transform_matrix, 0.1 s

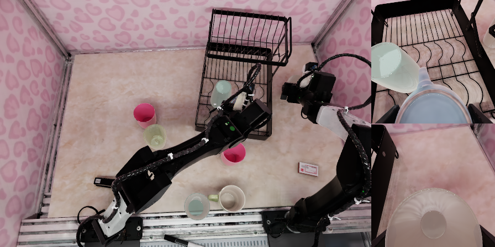R 479 -396 76, 73 -12 -68, -17 -99 0, 90. L 371 -142 141, 71 -25 -65, -34 -94 -1, 74. Camera 27 52 860, 38 -1 -93, -4 -100 -1
right matrix: 0.667 -0.166 0.726 0.479 -0.110 -0.986 -0.124 -0.396 0.737 0.003 -0.676 0.076; gripper: 0.090
left matrix: 0.614 -0.339 0.713 0.371 -0.227 -0.941 -0.251 -0.142 0.756 -0.008 -0.655 0.141; gripper: 0.074

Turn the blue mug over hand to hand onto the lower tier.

right matrix: 0.652 -0.166 0.739 0.488 -0.108 -0.986 -0.127 -0.396 0.750 0.003 -0.661 0.074
left matrix: 0.621 -0.338 0.707 0.368 -0.236 -0.941 -0.243 -0.141 0.748 -0.016 -0.664 0.121; gripper: 0.033
